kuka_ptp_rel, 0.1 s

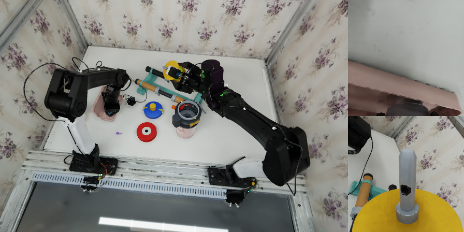R joints 34 77 55 5 -15 -47, 331 -21 280, 62 74 -25, 68 -34 65, 60. L joints -11 106 65 -61 -16 54, 271 301 29, -15 32 -94, -92 -40 1, 38. Camera -188 -47 839, 50 3 -87, 9 -100 2

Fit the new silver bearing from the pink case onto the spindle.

R: GRIP(52.5)
L: PTP_REL {A1 -0.21, A2 -1.51, A3 3.46, A4 -4.32, A5 1.62, A6 -2.54}
L: GRIP(31.9)
